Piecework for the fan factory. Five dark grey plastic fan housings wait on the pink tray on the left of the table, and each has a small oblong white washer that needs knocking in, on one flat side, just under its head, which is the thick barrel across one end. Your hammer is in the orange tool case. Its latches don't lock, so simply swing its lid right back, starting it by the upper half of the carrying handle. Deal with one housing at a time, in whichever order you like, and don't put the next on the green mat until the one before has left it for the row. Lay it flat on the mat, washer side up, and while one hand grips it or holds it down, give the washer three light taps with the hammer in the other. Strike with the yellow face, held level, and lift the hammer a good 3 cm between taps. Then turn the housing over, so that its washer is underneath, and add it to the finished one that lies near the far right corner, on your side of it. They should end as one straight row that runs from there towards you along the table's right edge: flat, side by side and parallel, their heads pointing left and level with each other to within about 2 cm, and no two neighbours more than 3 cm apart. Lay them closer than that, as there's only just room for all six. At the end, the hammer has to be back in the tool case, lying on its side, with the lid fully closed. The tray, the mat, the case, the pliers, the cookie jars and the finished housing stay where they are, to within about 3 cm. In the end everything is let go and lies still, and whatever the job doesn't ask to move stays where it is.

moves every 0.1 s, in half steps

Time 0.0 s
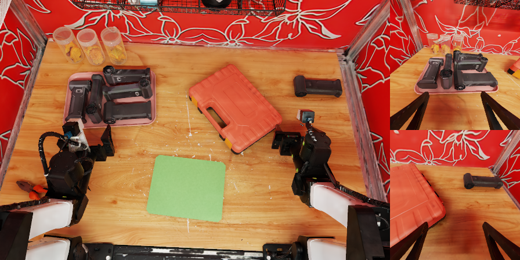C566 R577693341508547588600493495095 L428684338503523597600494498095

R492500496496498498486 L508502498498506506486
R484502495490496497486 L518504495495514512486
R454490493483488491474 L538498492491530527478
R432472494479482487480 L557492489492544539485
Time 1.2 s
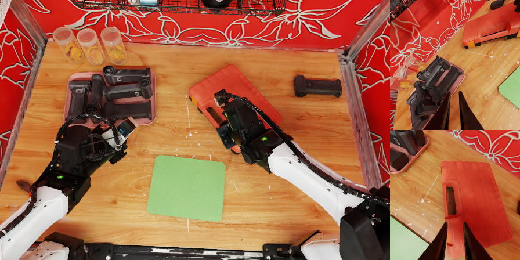C566 R523684340483577562585480548028 L460678334545549575558547434013

R429522486473478477500 L580526469486574569489
R455516488481484483500 L578528470486574569500
R481508489487492489500 L576530468486574569500
R492500494494496492500 L572530470486574569500
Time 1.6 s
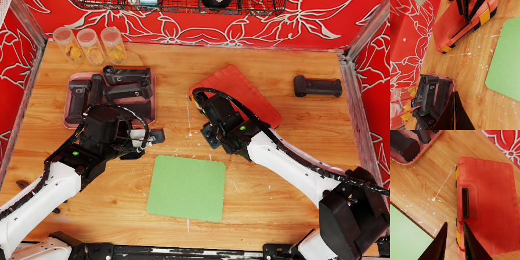C566 R516687339485584553580478556028 L475681330550568553513555417003

R496496496496496496500 L566534470488572569500
R496496498 L561536473488570569500
R496494500 L553538473490564565500
R494494502 L547536475489558559500
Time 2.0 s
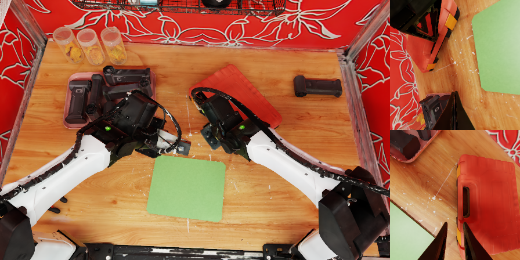C566 R516687338486584552579478557028 L487684328544583535472550418003

R494494502 L529528480492542544500
R496498500 L515522485494530532500
L499514488495516522500
L496508492495510514500
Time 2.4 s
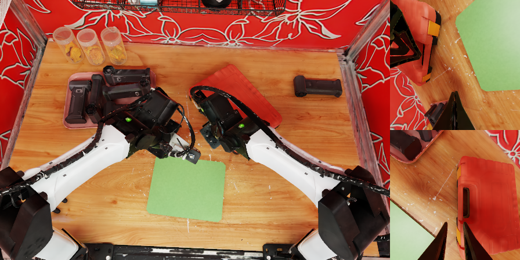C566 R515687339486585551579478558028 L492688325534590526449541425003

L494506494497504510500
L496504496496504506500
L498504496496502504500
L500504496
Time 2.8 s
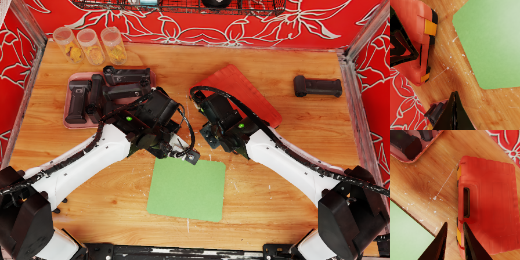C566 R515687339486585551578478558028 L491688325533591525447540425003

hold
hold
hold
hold
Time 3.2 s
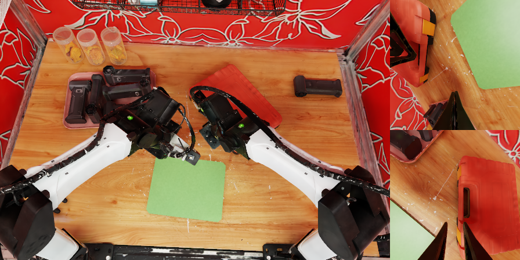C566 R515687339486585551578478558028 L491689325532592524447538425003

hold
hold
R500504508502500508500
R501506514503498516500
R507520526503498526500
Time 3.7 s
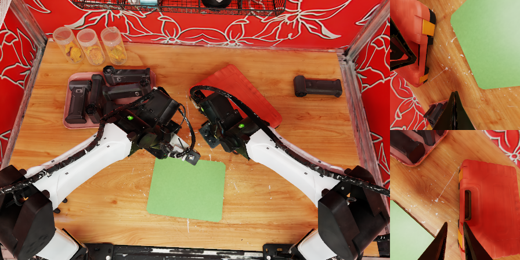C566 R514687340481584552579481559028 L491689325532592524447538425003

R520536531502500534500
R522544535502500532500
R512542535502500530500
R492538533503496520500
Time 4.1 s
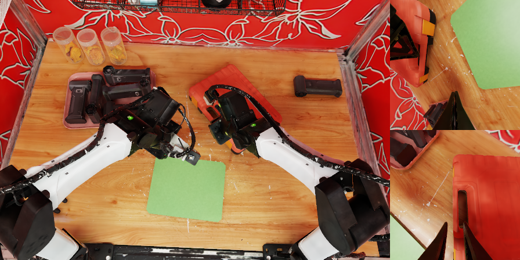C566 R519694345472581552582492557028 L491689325532592524447538425003

R483540527503496512500
R483536521502496506500
R487530519
R491520517
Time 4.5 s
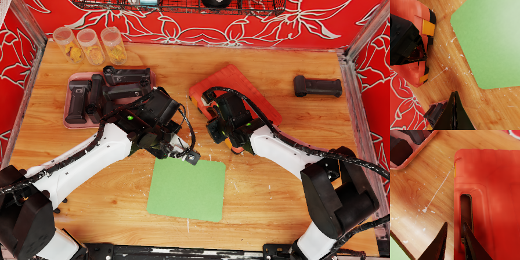C566 R517700347470581550581494558028 L491689325532592524447538425003

R493510514
R497500512
R499496510
R498496508
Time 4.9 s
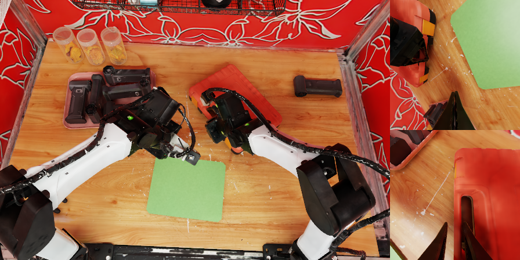C566 R516701348469581551581495558028 L491689325532592524447538425003

R498498506
R500498504
hold
hold
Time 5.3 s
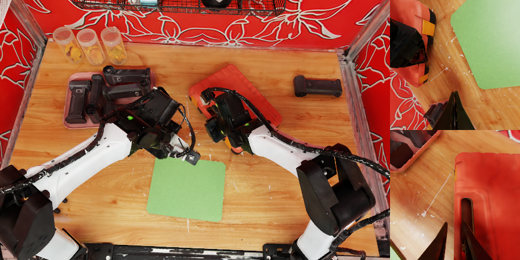C566 R515700349468579552581495558028 L491689325532592524447538425003

R504502500
R504504500
R504506498
R504506498
R502504496
R502504496
R502504496
R502506496
R502506496
R502504498
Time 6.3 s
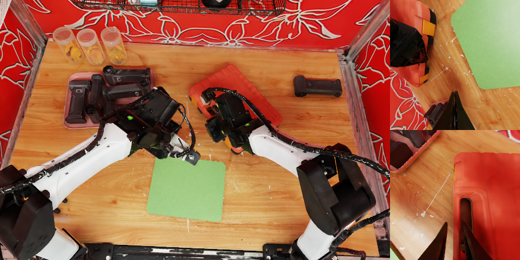C566 R516701349468579552581495558028 L491689325532592524447538425003

hold
hold
R500500500498502500495
R500500500498500500495
R500500500498502500492
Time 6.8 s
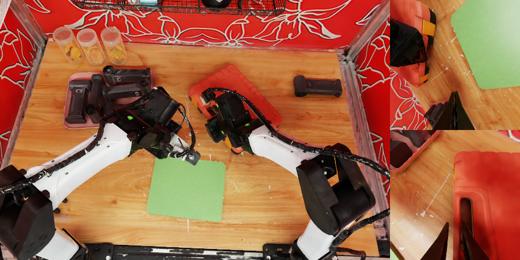C566 R516701349468579552581495558024 L491689325532592524447538425003

R500500500500500500492
R500498500500500500492
R500498500500500500492
R498498498500500500493
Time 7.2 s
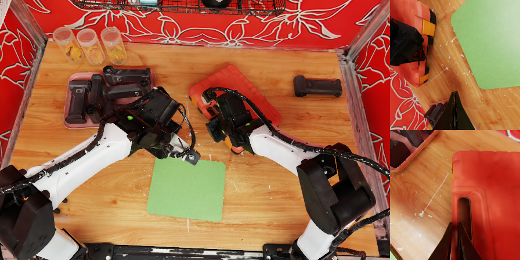C566 R516701349469580552582495558013 L491689325532592524447538425003

R496498498500500500494
R498498498500500500495
R500498500500500500495
R500498500500500500495
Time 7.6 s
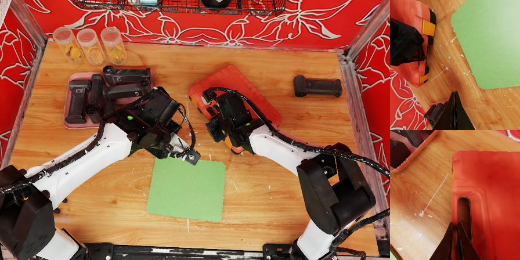C566 R516701349469580552582495558011 L491689325532592524447538425003

R500498500500500500506
hold
hold
R500496498496500502500
R500492498494500504500
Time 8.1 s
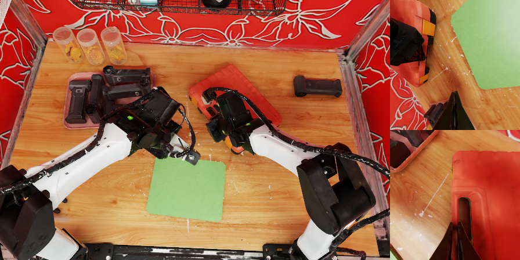C566 R516701349469580552582495558011 L491689325532592524447538425003

R500480496491500511500
R498470496487498517500
R498454498483498525500
R500442500482498529500
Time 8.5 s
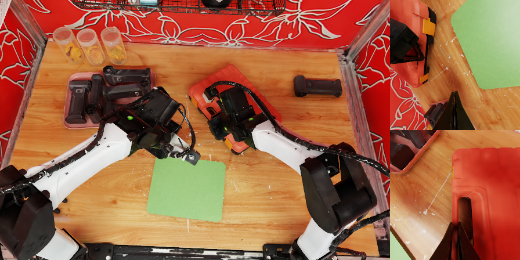C566 R516700349465581547581502558011 L491689325532592524447538425003

R502436502484500531500
R504434504486502531500
R504444506491504525500
R504452508495504520500
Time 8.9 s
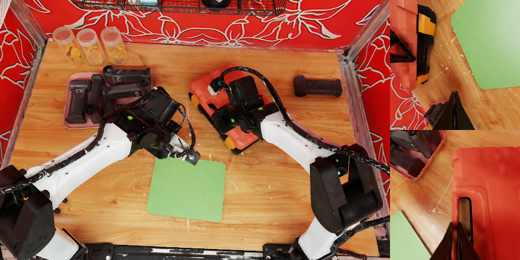C566 R517693350455580539580516558011 L491689325532592524447538425003

R502462508499504514500
R502466506501504512500
R500470506501504510500
R500472506503504510500
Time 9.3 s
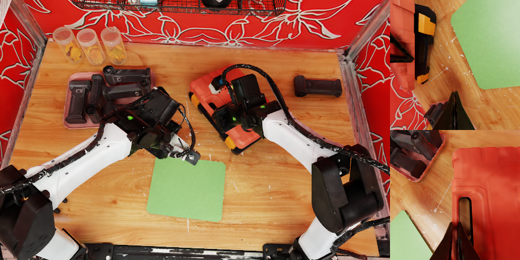C566 R518692350454580538580518558011 L491689325532592524447538425003

R500472506503504510500
R500472506502504508500
R500474506502504508500
R498478506502504506500
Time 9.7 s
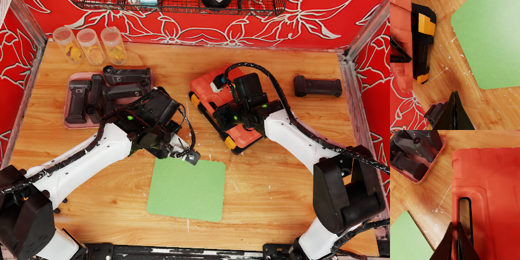C566 R518691350452579538580520557011 L491689325532592524447538425003

R498482504
R498486504
R498490504
R498492504
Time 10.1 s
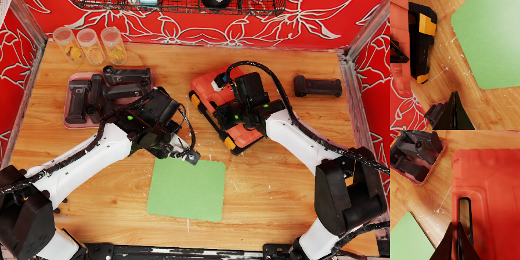C566 R518690350451578539580522555011 L491689325532592524447538425003

R498494504
R498494504
R498496504
R498496504
R498496504
R498496504
R500496506
R500496506
R500496506
R500496504
R500496504
R498496504
R498496504
R500492504500498502500
R500490502498498506500
R502478504493498512500
R506468506489498519500
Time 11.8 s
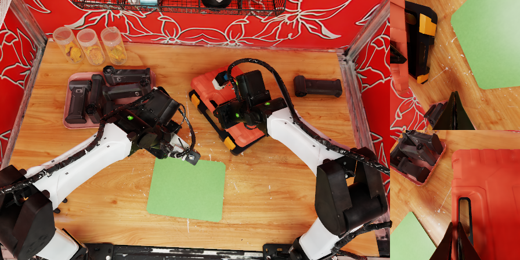C566 R518688350451578538580524555011 L491689325532592524447538425003

R510456507485498527500
R513452511484498531500
R515450513482498533500 L508500504
R517452513482498533500 L518500507
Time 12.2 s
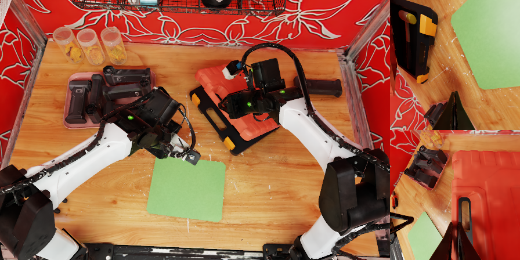C566 R521680352441574533577539551011 L491689325532592524447538425003

R517458515482498533500 L545504516
R517466517480496535500 L565506520
R517470519480494535500 L586510527498494502500
R517468519482494535500 L594512533498492504500
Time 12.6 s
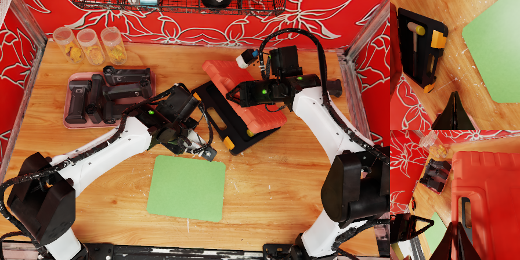C566 R527672356430566528570556544011 L505689329534591523444540427003

R519466521484494535500 L596512535498490504500
R519466521484496535500 L592514535498490506500
R523468523484496535500 L584522533498490506500
R525468523484496535500 L580528536496490506500
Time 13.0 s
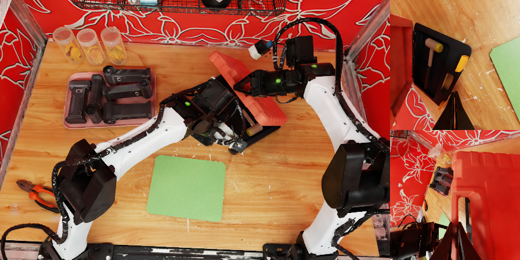C566 R532666360422558524562569538011 L524690335535590524444541428003

R527470525486496535500 L560544529496490506500
R529472524486496535500 L544556526496490506500
R531474524484496535500 L515560513496490508500
R531474524484496537500 L503556510498492508500
